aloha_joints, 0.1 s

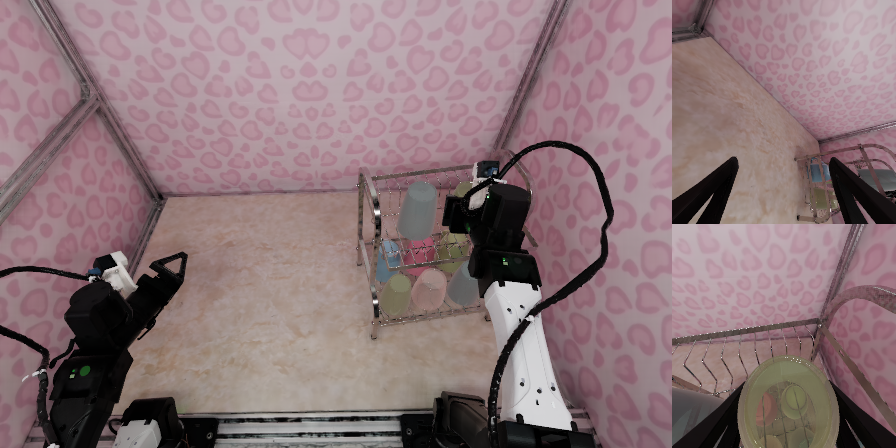R joints -8 64 67 -22 -4 -2, 377 -353 343, 94 -8 -34, -8 -100 1, 75. L joints 3 30 35 -20 14 -50, 264 273 268, 94 -20 -26, 9 -62 78, 93. Camera -132 -77 875, 64 1 -76, -1 -100 -2
[0.053, 0.527, 0.613, -0.344, 0.251, -0.876, 0.99, -0.146, 1.120, 1.165, -0.379, -0.062, -0.038, 0.80]

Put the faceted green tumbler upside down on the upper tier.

[0.053, 0.527, 0.613, -0.344, 0.251, -0.876, 1.00, -0.146, 1.120, 1.165, -0.379, -0.062, -0.037, 0.42]
